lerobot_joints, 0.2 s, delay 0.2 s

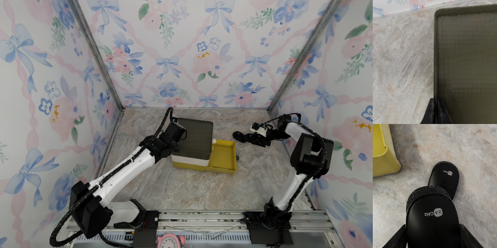R joints -19 116 84 -48 -37 -84, 423 -344 75, 33 52 -79, 91 -41 11, 62. L joints -38 74 67 -45 -24 -19, 307 149 223, 68 -3 -73, -15 -98 -9, 5. Camera -112 85 859, 64 -1 -77, 0 -100 1
{"right_j1.pos": -18.8, "right_j2.pos": 115.5, "right_j3.pos": 84.0, "right_j4.pos": -47.8, "right_j5.pos": -36.6, "right_j6.pos": -83.6, "right_grip.pos": 67, "left_j1.pos": -38.5, "left_j2.pos": 73.7, "left_j3.pos": 66.6, "left_j4.pos": -45.0, "left_j5.pos": -24.0, "left_j6.pos": -19.5, "left_grip.pos": 5}

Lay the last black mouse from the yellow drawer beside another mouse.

{"right_j1.pos": -23.0, "right_j2.pos": 123.9, "right_j3.pos": 84.2, "right_j4.pos": -28.8, "right_j5.pos": -34.6, "right_j6.pos": -67.6, "right_grip.pos": 63, "left_j1.pos": -38.5, "left_j2.pos": 73.7, "left_j3.pos": 66.6, "left_j4.pos": -45.0, "left_j5.pos": -24.0, "left_j6.pos": -19.5, "left_grip.pos": 0}
